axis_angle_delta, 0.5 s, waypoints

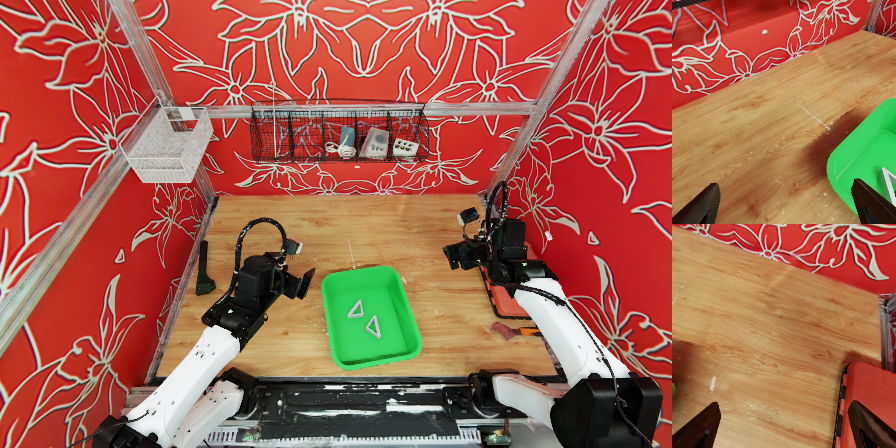R 347 -281 212, 76 11 -64, 27 -95 15, 92. L 292 174 207, 82 -39 -42, -47 -87 -12, 89. Camera -130 67 873, 64 0 -76, 0 -100 -1

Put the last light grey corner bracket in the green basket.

right position: 0.0 0.0 0.0; rotation: 0.30 -0.93 0.19 0.1; gripper: 9.2
left position: 0.0 0.2 0.4; rotation: -0.18 -0.85 0.49 0.9; gripper: 9.0
